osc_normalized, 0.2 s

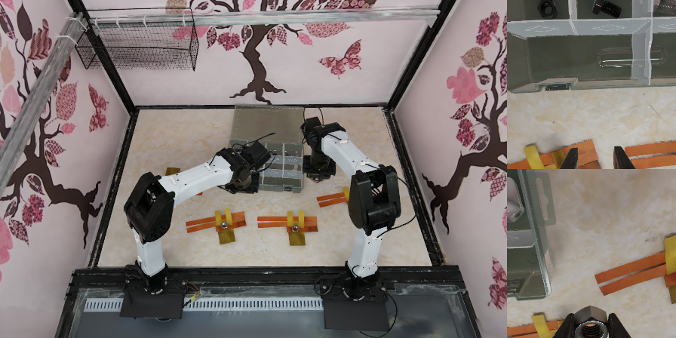R 343 -209 109, 3 -9 -100, -10 -99 9, 23. L 301 37 109, 28 -3 -96, -9 -100 1, 24. Camera -180 -25 995, 53 3 -85, 3 -100 -2

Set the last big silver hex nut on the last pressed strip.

[-0.105, -0.344, 0.005, 0.027, 0.000, 0.002, 0.77, 0.301, -0.174, -0.009, -0.013, -0.198, 0.003, 0.46]
